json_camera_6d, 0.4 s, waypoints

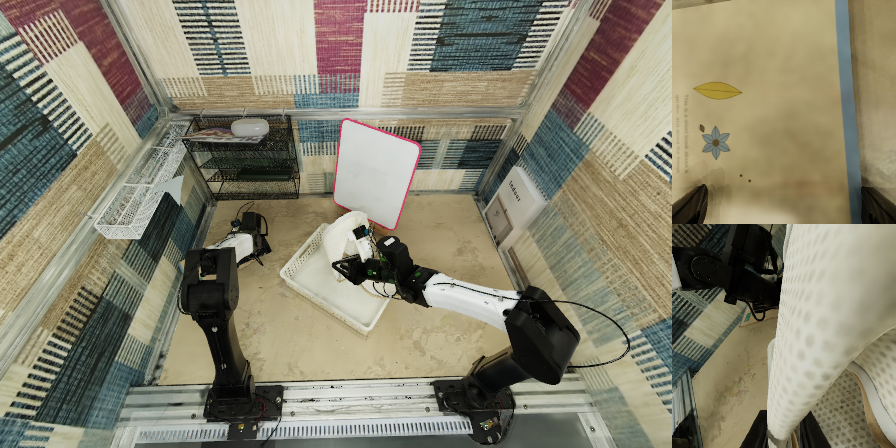R 7 113 803, -84 -6 54, 54 -16 82, 21. L -318 110 1021, -35 26 90, 82 -38 43, 92. Camera 880, -1 -63 -78
{"right": {"position": [0.007, 0.113, 0.803], "rotation": [-0.038, -0.985, -0.171, 0.541, -0.164, 0.825], "gripper": 0.021}, "left": {"position": [-0.318, 0.110, 1.021], "rotation": [-0.456, -0.887, 0.077, 0.819, -0.383, 0.427], "gripper": 0.092}}

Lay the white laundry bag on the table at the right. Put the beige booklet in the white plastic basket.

{"right": {"position": [0.087, 0.120, 0.796], "rotation": [0.070, -0.984, -0.161, 0.643, -0.080, 0.762], "gripper": 0.000}, "left": {"position": [-0.323, 0.144, 1.000], "rotation": [-0.360, -0.919, 0.159, 0.883, -0.281, 0.375], "gripper": 0.092}}
